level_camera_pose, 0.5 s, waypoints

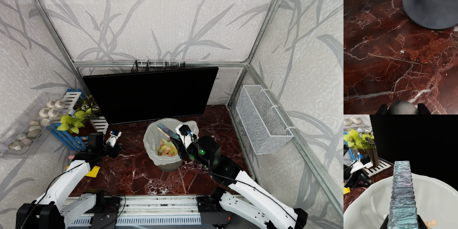R 12 550 331, -72 21 66, 67 0 74, 23. L -309 763 404, 31 71 63, 90 -1 -44, 33. Camera 894, 0 76 65, 100 0 0
R503637333428521566567500574023 L423691351531571563590499456033

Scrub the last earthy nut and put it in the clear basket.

R503637333428521566567500574000 L439656347551563558577496437000
